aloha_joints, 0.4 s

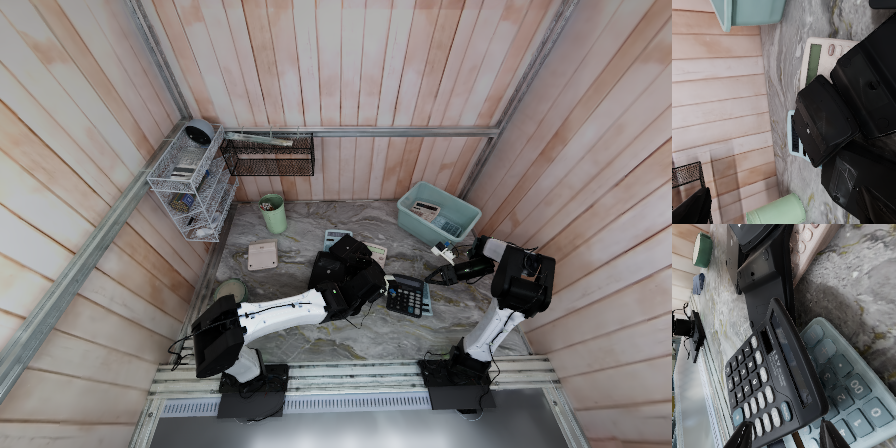R joints -23 110 67 -77 -51 -62, 273 -277 91, 2 84 -54, 41 -49 -77, 38. L joints -66 89 62 -14 -40 58, 268 -26 199, 83 -26 -49, -48 10 -87, 86. Camera -120 66 893, 63 -2 -78, -3 -100 0
[-1.146, 1.547, 1.080, -0.248, -0.705, 1.008, 0.99, -0.402, 1.920, 1.167, -1.341, -0.888, -1.075, 0.44]

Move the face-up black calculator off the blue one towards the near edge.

[-1.146, 1.547, 1.080, -0.248, -0.705, 1.008, 1.00, -0.450, 2.206, 1.157, -1.384, -1.087, -1.346, 0.44]
